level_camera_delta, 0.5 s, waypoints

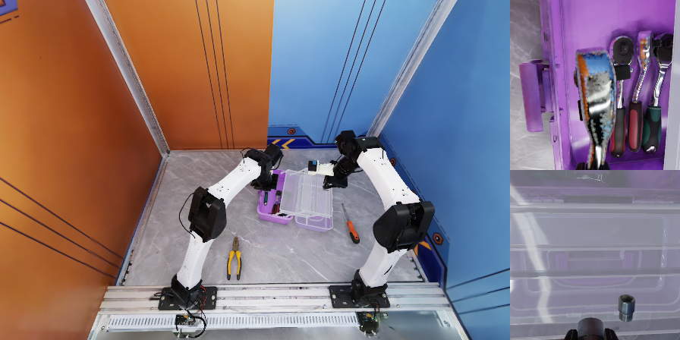R 282 670 499, -24 96 12, 24 -6 97, 17. L 50 741 530, 16 97 20, 96 -11 -25, 9. Camera 873, 0 76 65, 100 1 0

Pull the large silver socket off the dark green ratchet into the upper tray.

R506505488493498495483 L510495515505497510491
